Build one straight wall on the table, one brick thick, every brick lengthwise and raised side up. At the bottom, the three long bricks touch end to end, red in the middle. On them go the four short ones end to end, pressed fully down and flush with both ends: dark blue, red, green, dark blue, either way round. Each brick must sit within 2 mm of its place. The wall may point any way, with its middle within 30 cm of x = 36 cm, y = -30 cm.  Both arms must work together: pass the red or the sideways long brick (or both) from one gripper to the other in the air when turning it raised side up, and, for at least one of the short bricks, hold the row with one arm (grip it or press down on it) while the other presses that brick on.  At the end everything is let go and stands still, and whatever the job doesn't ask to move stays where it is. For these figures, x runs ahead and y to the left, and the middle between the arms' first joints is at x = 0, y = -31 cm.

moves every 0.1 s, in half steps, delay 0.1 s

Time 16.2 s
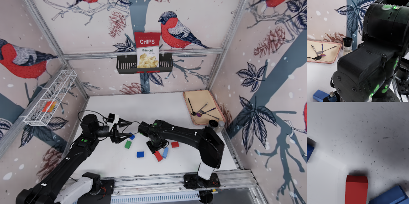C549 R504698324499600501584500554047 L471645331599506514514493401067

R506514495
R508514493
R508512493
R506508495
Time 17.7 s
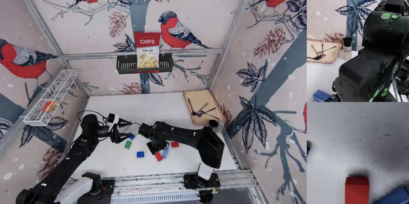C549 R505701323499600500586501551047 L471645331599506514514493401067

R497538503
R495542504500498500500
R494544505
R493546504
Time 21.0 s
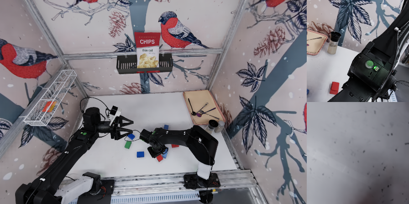C549 R505716322500600499585500552031 L473641331599510506509467406067

R490400506502504517490 L505490490499506498500
R488380508503506537490 L506488492
R485370510503510553490 L506486492
R479362513504510575490 L505488493
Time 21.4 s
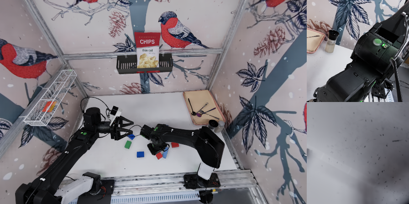C549 R503704323491600500586508550031 L473641330599510505508465407067

R472362511506508593490 L503492497
R465364509512500606490
R452356515520492615490
R443346517530484614490
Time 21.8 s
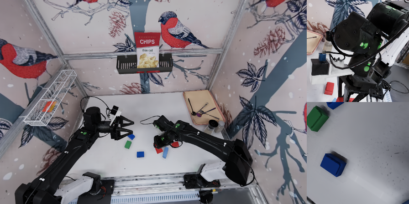C549 R503686326451587506579542544031 L474640330600509504506465407067

R439336521540478614490
R443334517549472606490
R449332515554468599490
R458334512559466589490
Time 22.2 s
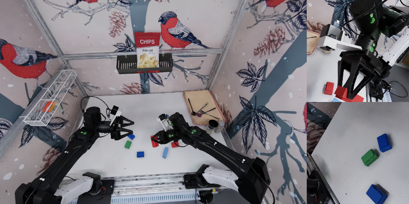C549 R498669329416552513550567555031 L474640330600509503506465407067

R464334507563466583490
R471338504567466574490
R477342498569466567490
R483360496565470557490
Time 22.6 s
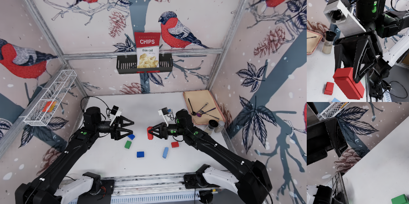C549 R493652333402517509518563575031 L474640330600509503506465407067

R489378491560474548490
R497398487551480538490
R501414486542484530490
R504432486531490521490
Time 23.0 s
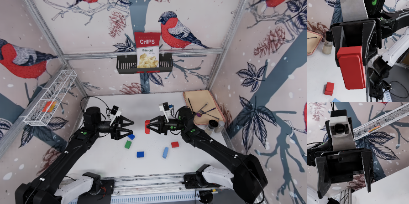C549 R490641334400499501500548588031 L474640330600509503506465406067

R504444489522494516490
R503450492516496513490
R505454493515498511490
R503456495513498510490
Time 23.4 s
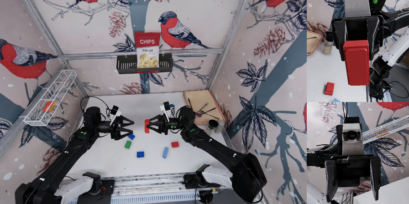C549 R490638333400494496494542591031 L474639330600509503506465406067

R505458496513500510490
R503462497511500509490
R503474497508500506490
R503486497
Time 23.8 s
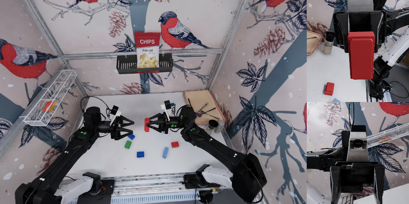C549 R490634333401491495492537593031 L474639330600509503506465406067

R503492497
R503496497
hold
hold
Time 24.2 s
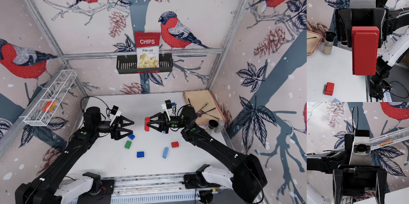C549 R490632333401490495492535593031 L474639330600509503506465406067

hold
hold
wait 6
L506498500
L514498501
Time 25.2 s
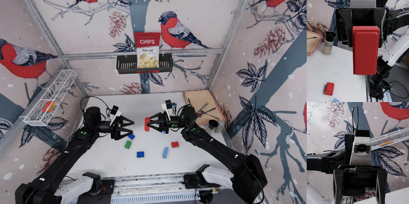C549 R490632333401490495492535593031 L474639330600509503506465406067

L533494501
L549490505498496501500
L560490509498494501500
L566488515500490500500
